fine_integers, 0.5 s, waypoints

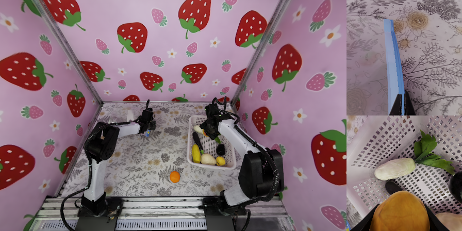R 365 -266 136, 37 -4 -93, -72 -64 -26, 61. L 511 107 17, 65 -9 -76, -15 -99 -1, 3. Camera -51 -55 796, 64 0 -77, -1 -100 0
36509,-26567,13570,-26882,12627,-5459,6093,51125,10726,1668,28962,-2215,10811,340

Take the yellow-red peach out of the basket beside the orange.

36358,-26379,16035,-26680,12446,-5696,5264,51125,10723,1679,28965,-2216,10806,0
